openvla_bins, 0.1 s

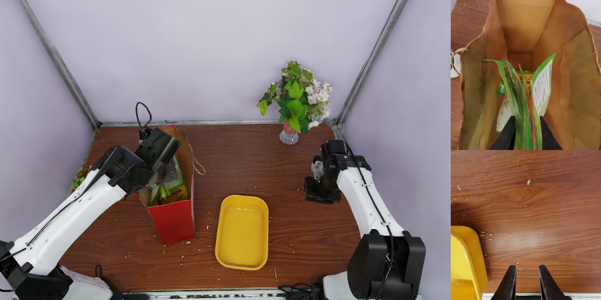R 280 156 828, -9 49 87, 99 16 1, 28. L -184 64 733, -6 8 100, 97 -25 8, 25. Camera 886, -1 -62 -78

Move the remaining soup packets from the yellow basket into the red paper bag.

128 128 128 128 128 128 77 128 131 133 125 127 128 0
